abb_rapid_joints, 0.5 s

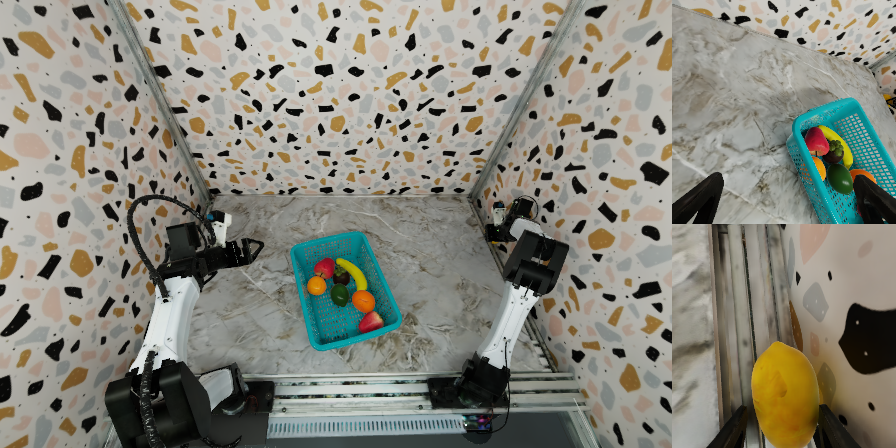R joints -29 142 110 -25 -4 -24, 529 -588 7, 51 -21 -83, -12 -98 17, 50. L joints 15 67 53 -32 40 -2, 328 283 221, 68 -49 -54, -21 -84 49, 94. Camera -125 59 857, 64 -3 -76, -2 -100 2
T_ROB_R: MoveAbsJ [-29.3,141.6,110.0,-25.0,-4.1,-24.0], vmax, fine, tool0;
T_ROB_R: g_MoveTo 50.4;
T_ROB_L: MoveAbsJ [15.4,67.3,53.3,-32.0,40.4,-1.9], vmax, fine, tool0;
T_ROB_L: g_MoveTo 93.6;

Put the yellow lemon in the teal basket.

T_ROB_R: MoveAbsJ [-29.0,143.5,109.3,-22.5,-3.5,-23.2], vmax, fine, tool0;
T_ROB_R: g_MoveTo 50.1;
T_ROB_L: g_MoveTo 93.8;
